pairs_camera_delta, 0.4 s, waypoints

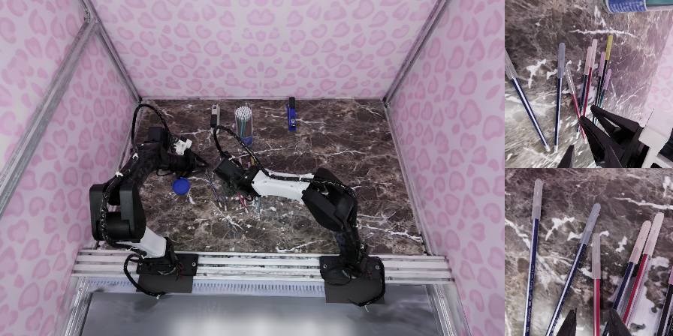R -74 52 1019, -25 1 97, 89 -38 23, 24. L -171 -2 973, 74 14 65, 61 -54 -58, 25. Camera 963, -2 -49 -87

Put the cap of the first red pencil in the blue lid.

R: position x=+1 y=+5 z=+11 rotation rx=-0.4 ry=+1.0 rz=+0.0 grip=+1 | L: position x=+0 y=+0 z=+0 rotation rx=+0.1 ry=-0.1 rz=-0.1 grip=-1
